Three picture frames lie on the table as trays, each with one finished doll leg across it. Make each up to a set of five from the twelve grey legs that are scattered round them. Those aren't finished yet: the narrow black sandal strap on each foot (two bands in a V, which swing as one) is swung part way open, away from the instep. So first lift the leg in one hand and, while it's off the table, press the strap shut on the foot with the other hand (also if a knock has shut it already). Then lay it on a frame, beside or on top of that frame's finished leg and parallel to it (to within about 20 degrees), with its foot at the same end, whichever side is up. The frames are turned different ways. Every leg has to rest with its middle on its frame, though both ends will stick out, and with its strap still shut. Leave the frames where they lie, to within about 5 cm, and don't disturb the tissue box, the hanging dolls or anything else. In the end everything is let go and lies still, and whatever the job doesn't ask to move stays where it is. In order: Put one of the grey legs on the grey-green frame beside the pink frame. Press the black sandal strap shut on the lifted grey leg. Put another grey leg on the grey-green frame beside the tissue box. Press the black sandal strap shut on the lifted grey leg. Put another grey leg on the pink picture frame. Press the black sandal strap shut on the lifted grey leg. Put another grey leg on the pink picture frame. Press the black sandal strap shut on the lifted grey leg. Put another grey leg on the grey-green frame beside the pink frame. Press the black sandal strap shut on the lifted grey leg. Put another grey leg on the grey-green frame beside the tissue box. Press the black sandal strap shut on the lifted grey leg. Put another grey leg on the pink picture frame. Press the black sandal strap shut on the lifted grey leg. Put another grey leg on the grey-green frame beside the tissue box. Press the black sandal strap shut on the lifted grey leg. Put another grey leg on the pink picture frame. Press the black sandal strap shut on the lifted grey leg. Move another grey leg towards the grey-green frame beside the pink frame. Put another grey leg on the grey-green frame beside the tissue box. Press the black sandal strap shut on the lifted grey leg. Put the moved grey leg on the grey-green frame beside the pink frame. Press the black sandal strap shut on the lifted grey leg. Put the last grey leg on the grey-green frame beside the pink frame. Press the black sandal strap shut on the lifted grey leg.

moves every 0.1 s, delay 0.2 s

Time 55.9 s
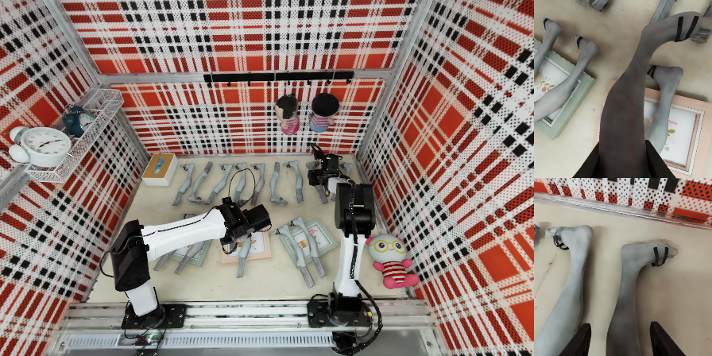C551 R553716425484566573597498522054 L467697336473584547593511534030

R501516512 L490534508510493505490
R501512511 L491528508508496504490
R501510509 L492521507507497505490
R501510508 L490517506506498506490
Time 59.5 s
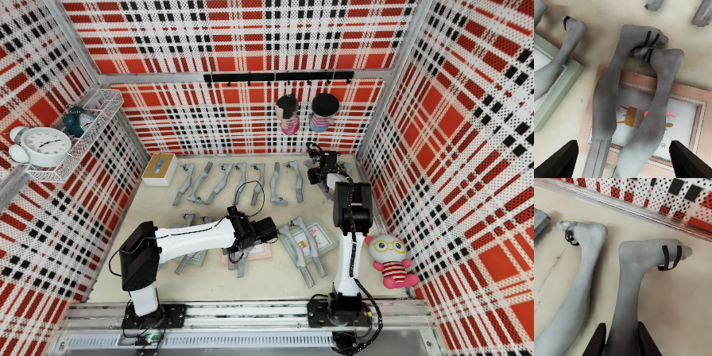C551 R546707425474566570588486545028 L469695337483590540595504531079

R419496440523435484490 L508474523472523465500
R425495437528435487490 L512477519472524464500
R431486433534436492490 L511478522474522466500
R433476433538436496490 L509480526476519467500
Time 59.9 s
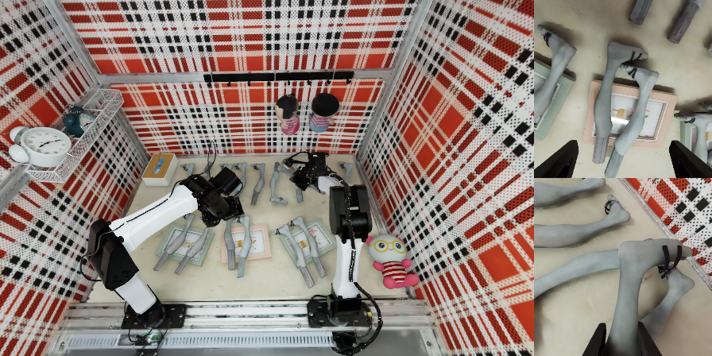C551 R521708409445564553543467584028 L462682352518597516594478525079

R439472432540440501490 L510483525481516470500
R444472431540444505490 L513483525486513472500
R455477434535452507490 L516491520490511477500
R464479441531460509490 L518500518493508482500
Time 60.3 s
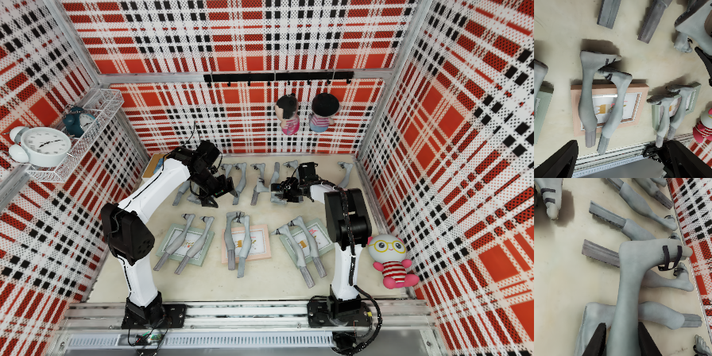C551 R503706390422555531491442581028 L459676366543590496588458522079

R475481456524470509490 L518508505494507487500
R483482466518478508490 L516512496494505491500
R490483479513486507490 L513507494496504494500
R494485486509491506490 L511505496498503495500
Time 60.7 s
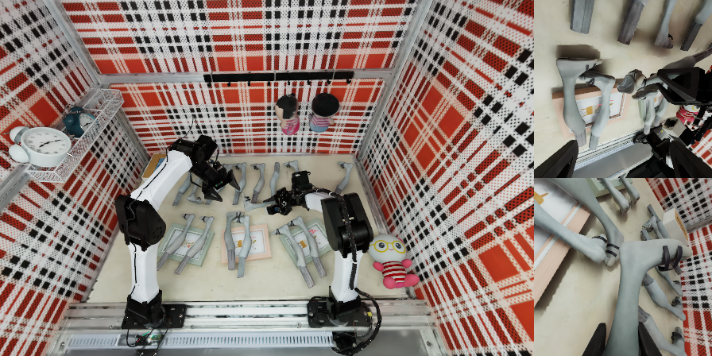C551 R494704376413547515471426561028 L462677370553584489584450521079

R496487490506493506490 L510502500499503495500
R496488491505494505490 L509502500499502495500
R496489491504495505490 L509501500499502495500
R497489491503496505490 L508501500499502495500
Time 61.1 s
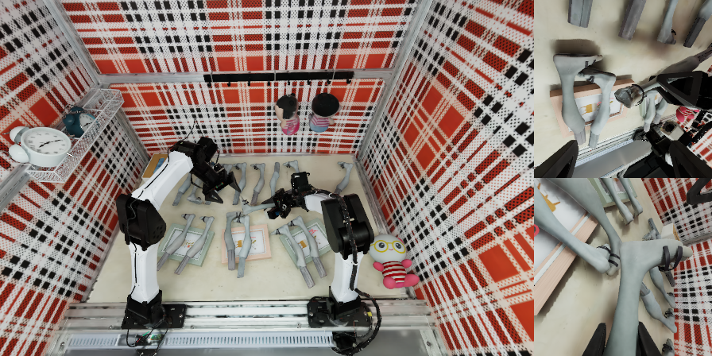C551 R493703375412545513469423556028 L462678369553584487584451522079

R497490493502497504490 L507502501500502496500
R498492495502497503490 L506503501500502497500
R498496498 L504504501
L502504500
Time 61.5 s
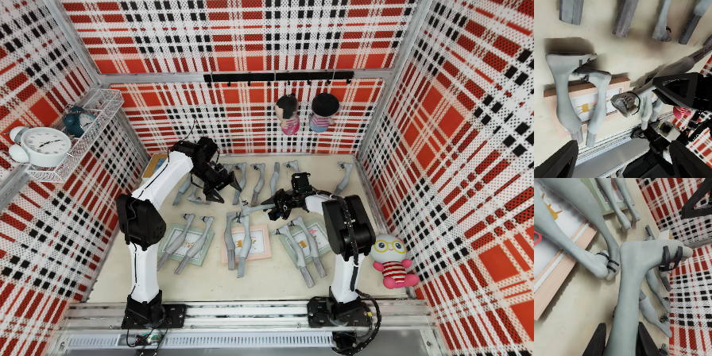C551 R493701373410541511470420553028 L463677369556582487582447521079

L500503500
hold
hold
R501502500
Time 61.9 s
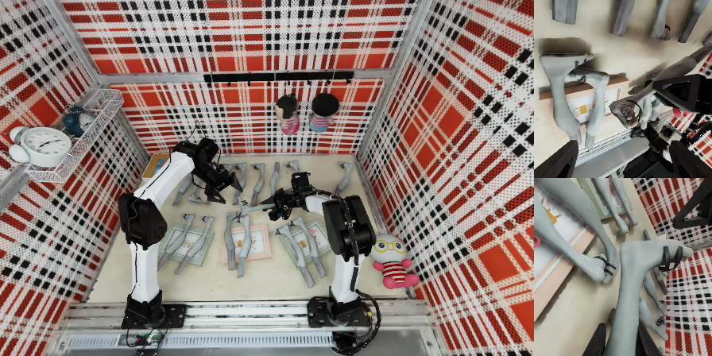C551 R492700372409540511470420552028 L464678369556581486582447520079

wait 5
L517515503499501496500
L534531507497503493500
L535535500496502494500
L528530493495501496500
L515515491497499498500
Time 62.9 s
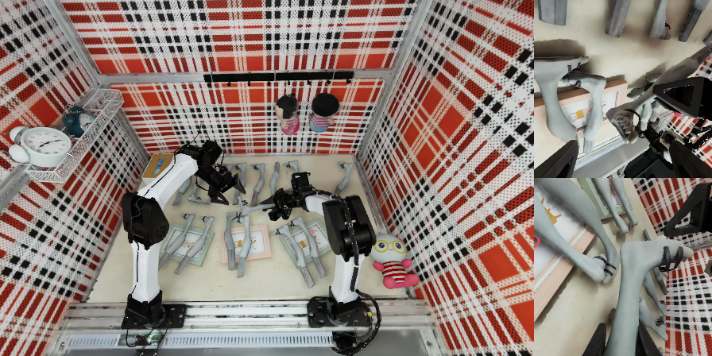C551 R492700372409540511470420552028 L470686370558579482581445518079

L508502498500498499500
L503495504502498498500
L499492507502497498500
L498493505501498499460
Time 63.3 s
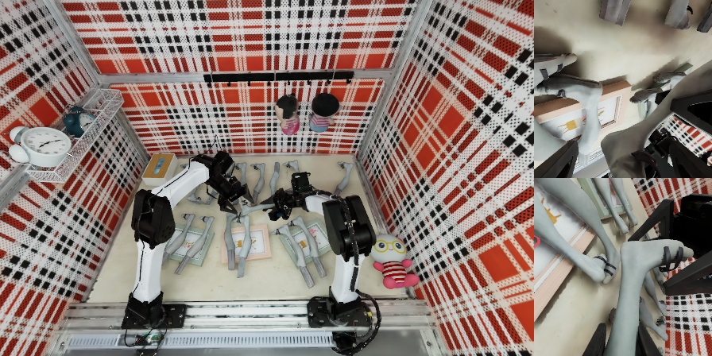C551 R492700372409540511470420552028 L474692367558579478582446519079

L498493504500498499460
L498493504500497499460
L498493504500497499478
L499492503500498499485
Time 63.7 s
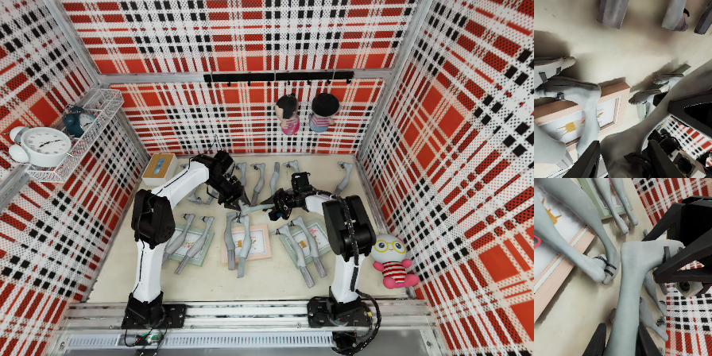C551 R492700372409540510470420551028 L473693367558579478582446520034

L500492503501498499487
L500492503501498499487
L500493503501498499487
L500493503501498499522
L500493503501498499522
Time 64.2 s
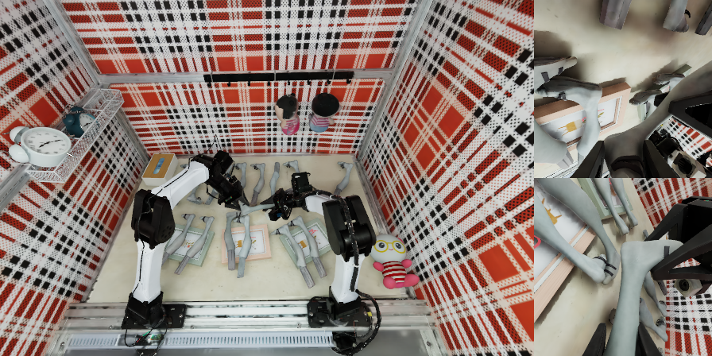C551 R492700372409540510470420551028 L473693367558579478582446520033

L500493503501499499516
L501495501
L501497499
L500499497
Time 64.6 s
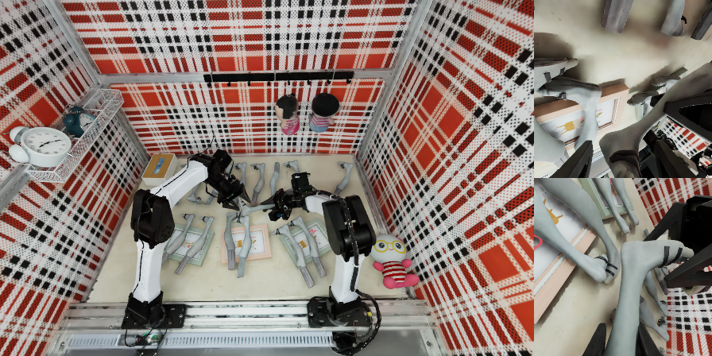C551 R492700372409541510470420552028 L473691368559578480581445522053

L500500497
L500500497
L500500497
L500500497
L500501498
L499502498
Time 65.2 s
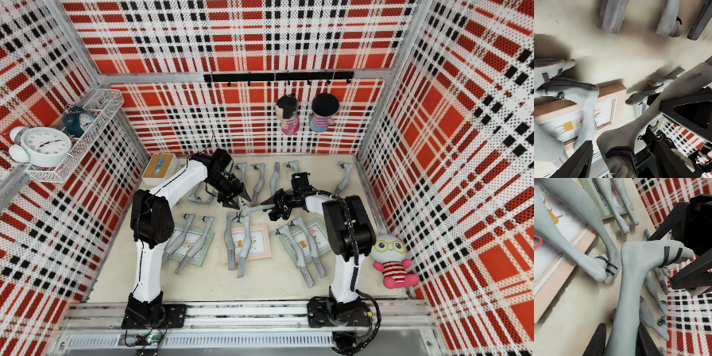C551 R492701372409541510470420552028 L473690369559578480580445522053

L499503498
L499503498
L499502498
hold
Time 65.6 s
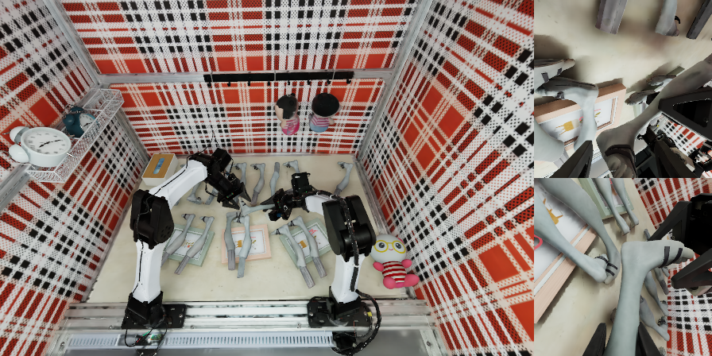C551 R492701372409541510470420552028 L473691368559578480580444521053

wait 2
L490493497499502501500
L481486493499504502500
L466474510507503504482
L454463531516501504482
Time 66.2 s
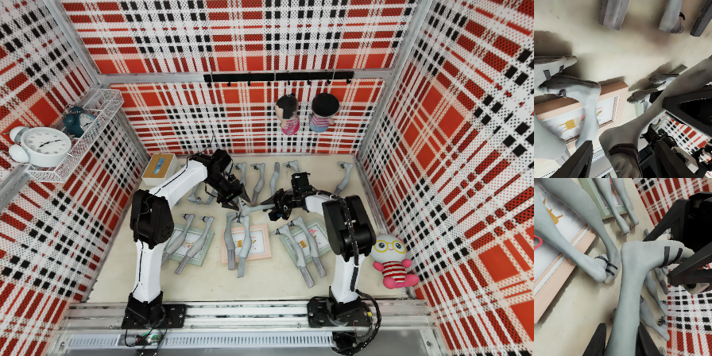C551 R492701372409541510470420552027 L472690366558578477582446520053

R499505503488511496490 L440470551524500509490
R498511504476522492490 L430485559527499514500
R493512497467533489490 L427504561527499519500
R487509489463539489490 L429517563527499522500
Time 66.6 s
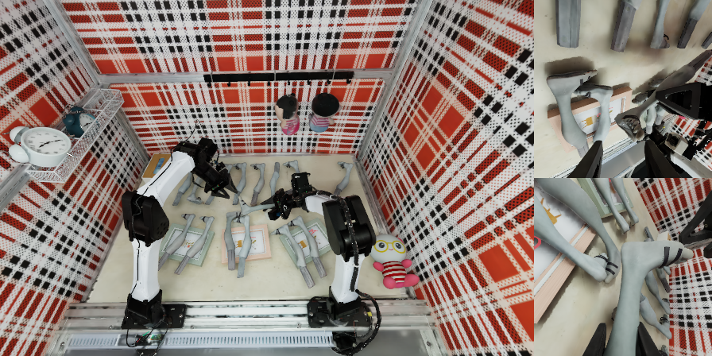C551 R493702373411544513472426561027 L457680379555583494583446511036

R485501483463545492490 L432524568528500524500
R488496485465551494490 L433526574529499524500
R495494487467556498490 L432529576529499524500
R499493489470560501490 L431533577528498524500
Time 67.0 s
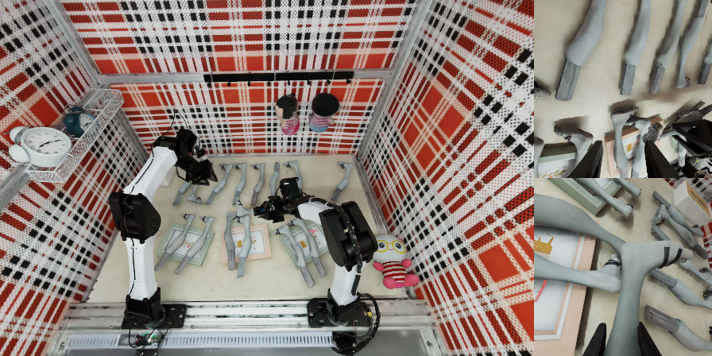C551 R486705365424561523492457590027 L436683393538591517592461500036

R504490489474562507490 L431536574527497524500
R506487489478564511490 L433535573526497523500
R509482490482563516490 L438534568525497521500
R509477492487562521490 L443533566524497519500
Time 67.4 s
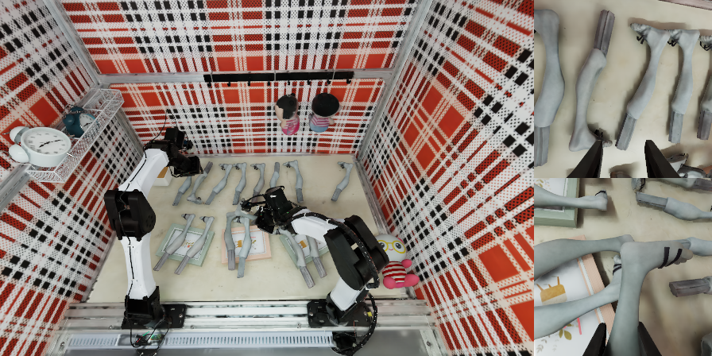C551 R484704357441571540541484590027 L418691410519590539598481495036

R507471495493556526490 L453539556519497516500
R504467497497551530490 L461543549515497513500
R503482499501540527490 L473547538510497509500
R502499498502531524490 L481549530507498506500
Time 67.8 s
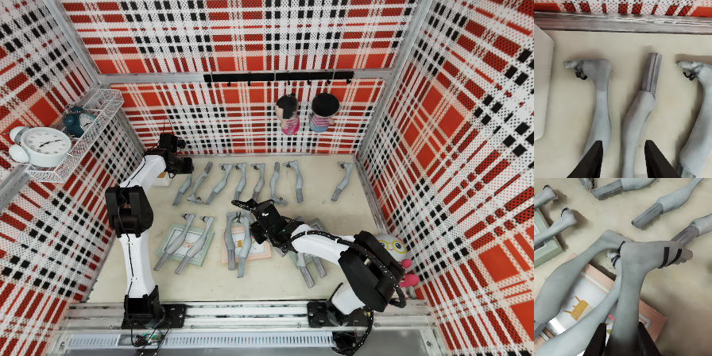C551 R484700350454569557581505559027 L404702423506584554600496495036

R504517501503521515490 L487546524504498504500
R504525504503514509490 L490542520503498503500
R501522509504509505490 L491534517503498503500
R500519508505506504490 L491527516503498502500
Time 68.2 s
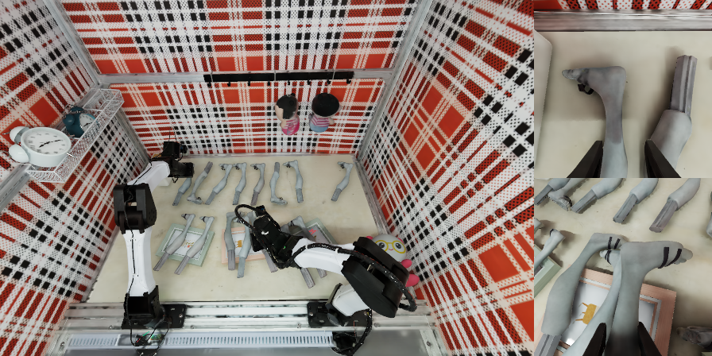C551 R485707346459565564590518539027 L402715428504584555600499494036

R499511508505504503490 L491518514504498502500
R499507507505503502490 L492515512503497502500
R499500508505503502490 L492513511503497502500
R499496507505503502490 L492513510503497502500
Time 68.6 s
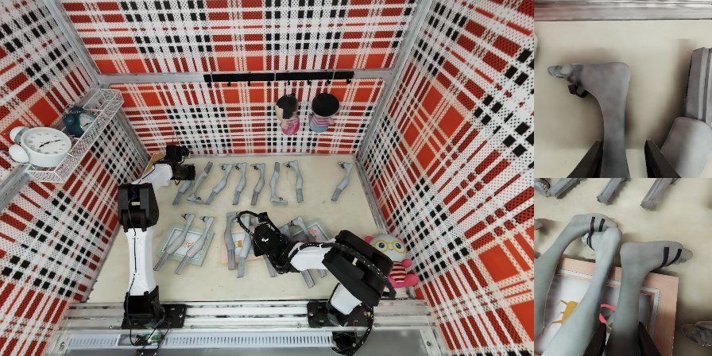C551 R486715346461566564591519536027 L402718429503583555600500494036

R500496506505503501490 L492513510503498502500
R501496506505502500490 L492514510502498501500
R501496506505502500490 L493513507
R501497505504502500490 L494507505
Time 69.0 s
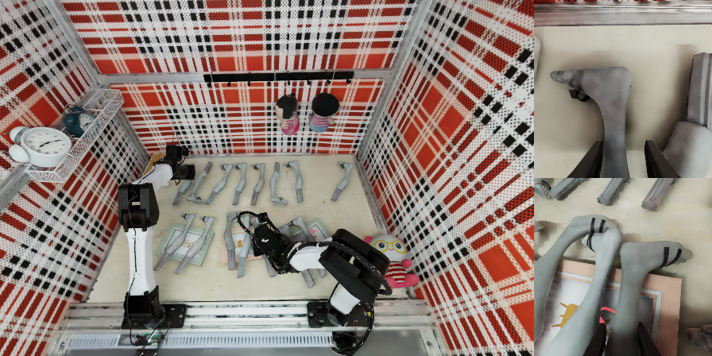C551 R486715346460565565591520535027 L401720430503583556600500495036

R501497504504502500490 L496497506
R500498503503501500490 L498497503
R500498501 L500497502
L501497501
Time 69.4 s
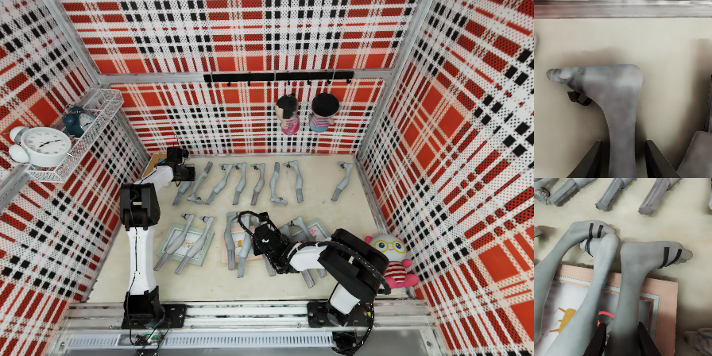C551 R486715347462563568592519534027 L400722431501583556600501496036

L501497501
L501498501
hold
L501501499
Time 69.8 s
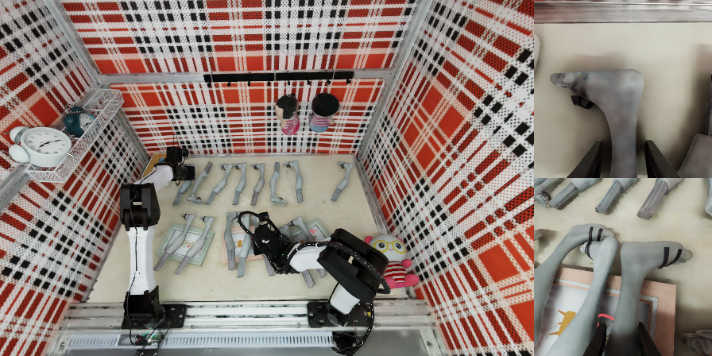C551 R486714347462562568592519534027 L400722432501582557600501496036

hold
L501501499
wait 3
R500500500500500500515 L501501499500500500464
R500500500500500500515 L501501499500500500464
R500500500500500500512 L501501499500500500482
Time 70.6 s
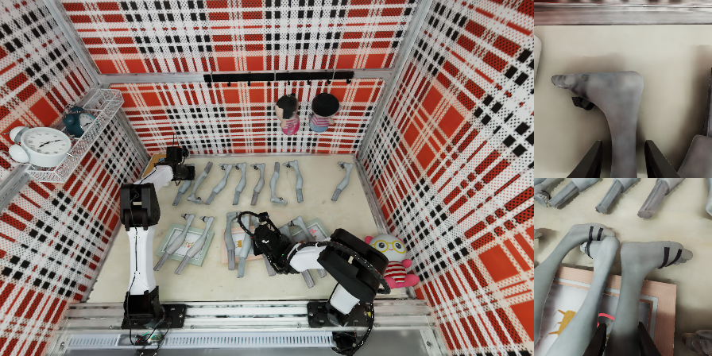C551 R486715347462562568592519534028 L400722432501582557600501496019

L501501499500500500484
L501501499500500500484
L501501499500500500484
R509502492496500495500
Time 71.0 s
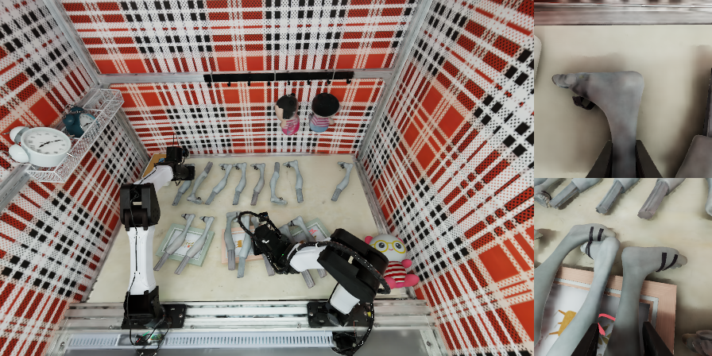C551 R486714347462562569592519534040 L400722432501582557600501496017

R517504485493499491500
R512482477494490493540
R503461473497482497540
R498448480501472501522 L501495491496501500490
R498445491505465504500 L502489483491503501490
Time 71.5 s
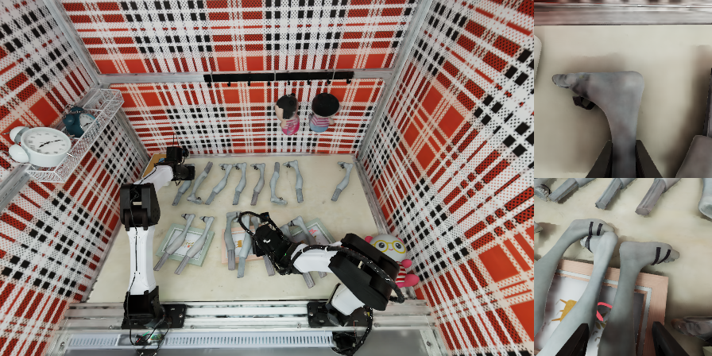C551 R488708343459564565590517539079 L400722432501582557600501496017

R500462500505461502500 L510460490496512504490
R499478501505457500500 L517431497501521506490
R494489495504452499500 L538421490507537510490
R493492493504449500500 L558415484513551513490
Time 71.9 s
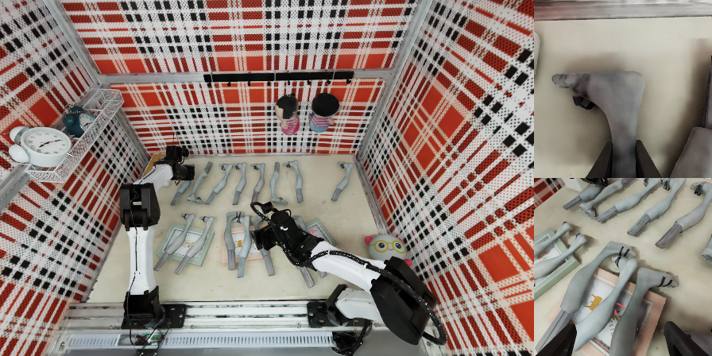C551 R491693346440557556575517564080 L400719429502585552599503491017

R493489497503449502500 L575427467515562515490
R495484501503450504500 L582444456516567516490
R495481501503453506500 L578460447518568516490
R496480498502456507500 L571467445521568515490
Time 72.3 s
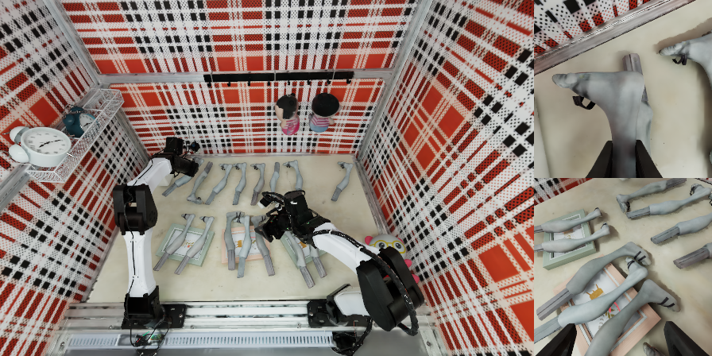C551 R492691351423557529543512590080 L416702421520582553581516444017

R497483493500460506500 L566466443526567512490
R499484491498463506500 L563461442530567510490
R501486490496467506500 L559460438534566507490
R502486490495471505500 L556462435535565505490
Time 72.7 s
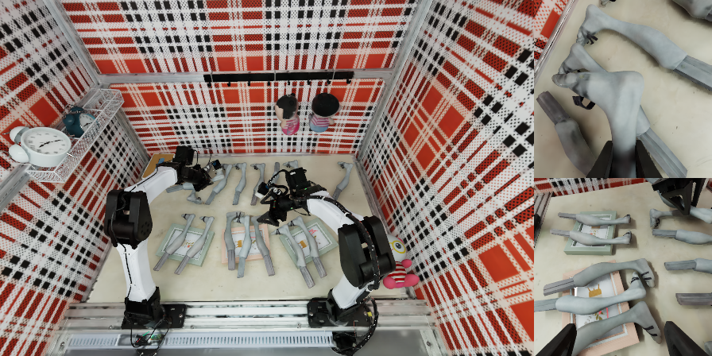C551 R490685359416555503506503600080 L434702401541581541529531410017

R501487494495476505500 L551468431535561502490
R500486498495479506500 L545473429534557500490
R494491499495484506500 L536478436530548498490
R489497498494488506500 L529479445526541496490
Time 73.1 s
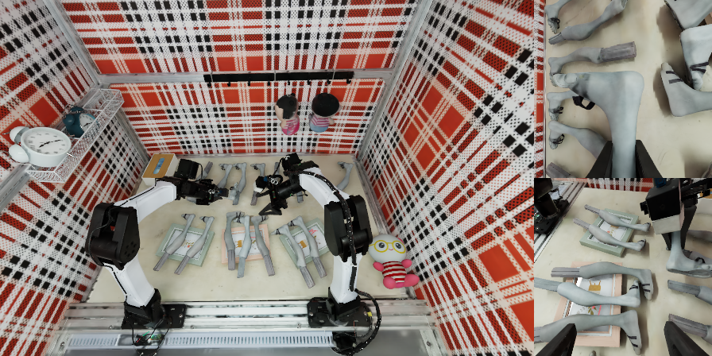C551 R489682364418555485480496598080 L447699380559575530475553419017

R488502487491492504500 L522479461521531495490
R488503482489495503500 L516481471516523495490
R490500481488497503500 L512481484512515495490
R494499484488499503500 L510481492509510495490
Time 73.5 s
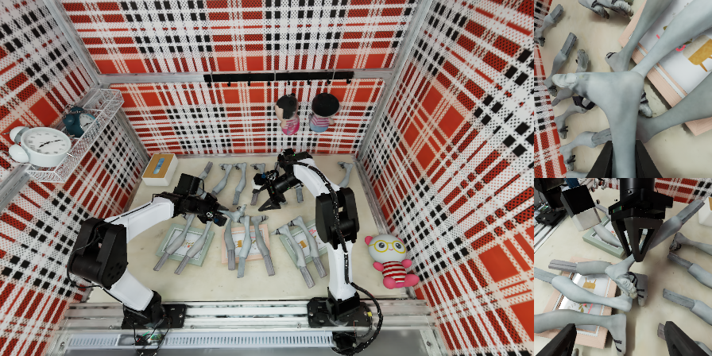C551 R486683366419554479470493595080 L453699366567571522452564440017

R498499488488500503500 L508481497506507495490
R500499489488501503500 L507481498505506495490
R500498489489501503500 L507482497504505495490
R499498489489501503500 L507482498504504495490
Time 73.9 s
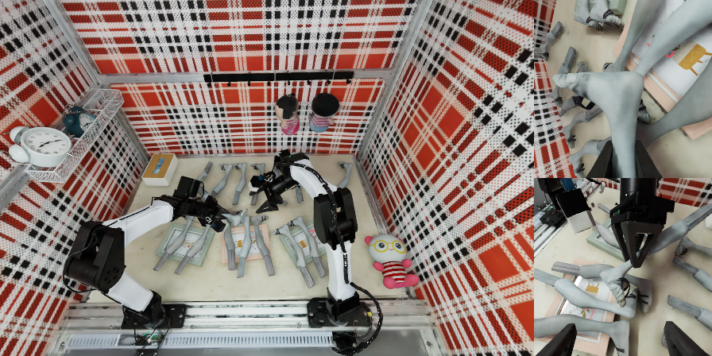C551 R485683365419554477469493595080 L454698364569570521449567446017

R500498491489501502500 L506483498503503496490
R500499493491501502500 L504487499503502497490
R501500496494501501500 L503492500
R501500499497501500500 L502496502
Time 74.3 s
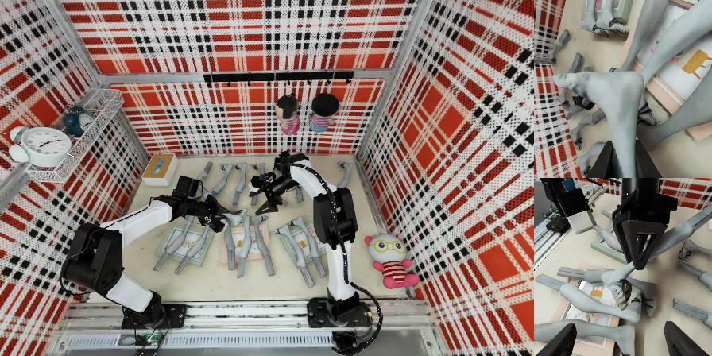C551 R484683362418550473469499595080 L455695364572567521450570449017

L501498502
L500498503
L500499502
hold
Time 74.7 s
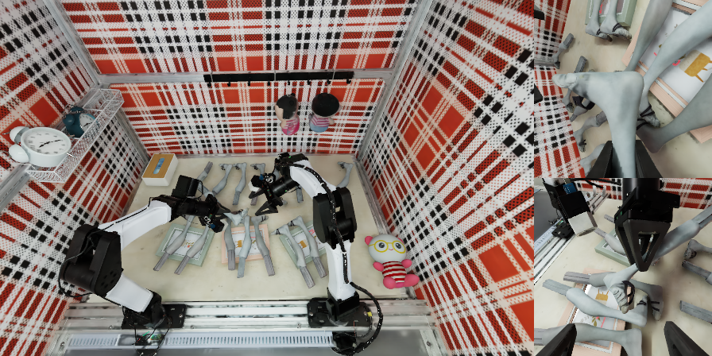C551 R484682362417549472469502595080 L455694364572566520450571450017

hold
hold
R486507499503501499500
R472514498506502499500
R467516494506502499500
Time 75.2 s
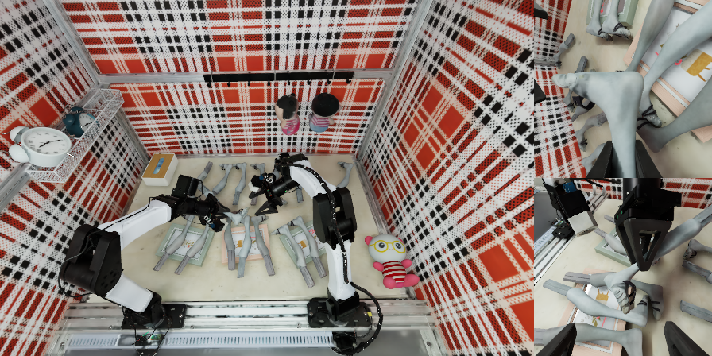C551 R484683362417549473470503595080 L455694364573566521450571450017

R467508493509500500500
R475496498511501501500
R483492501511501501500
R489491502510501501500
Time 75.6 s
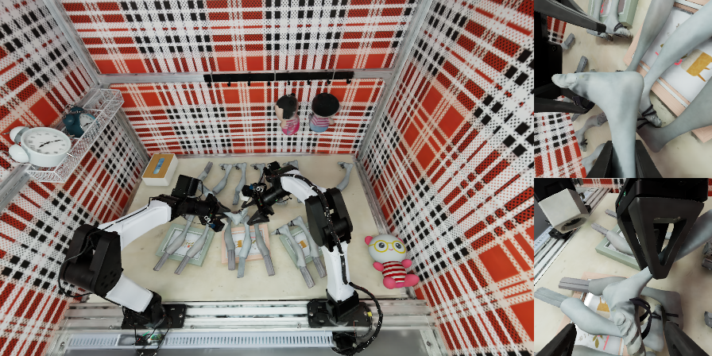C551 R475692357419550470469507595080 L455694364573566521450571450017

R492492501508500501500
R496491504508501501500
R499489507508501501500
R499489507508501501460
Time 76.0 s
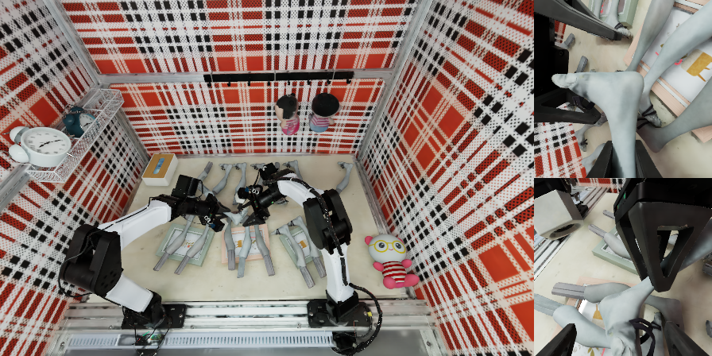C551 R472693356418550471470505595080 L455694364573566521450571450017

R500489506507500501460
R500489506507500501460
R500489505507500501478
R500489505507500501486
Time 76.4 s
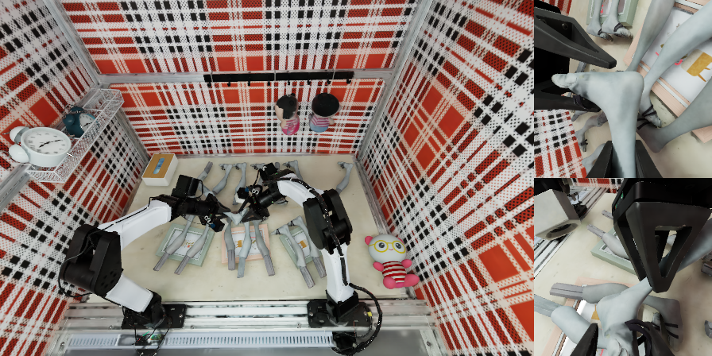C551 R472693357418550472470505595034 L456694364572566521450571450017

R499489506507500501493
R499489506507500501493
R499489505507500501493
R499490505506500501528
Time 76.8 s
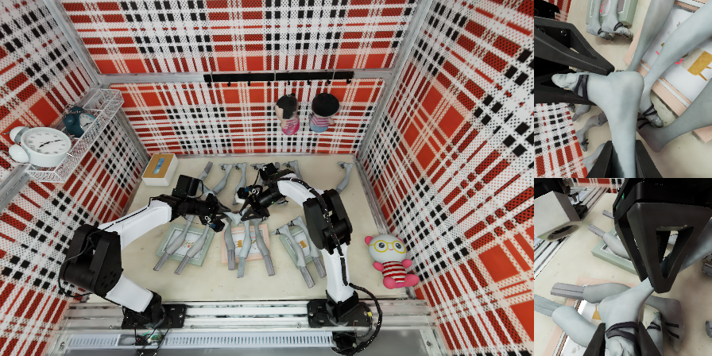C551 R472693356418550472470505595027 L456694364572566521450571451017

R499491504505500501528 L499502498
R499494503503500502518 L499503498
L499502498
R500506498
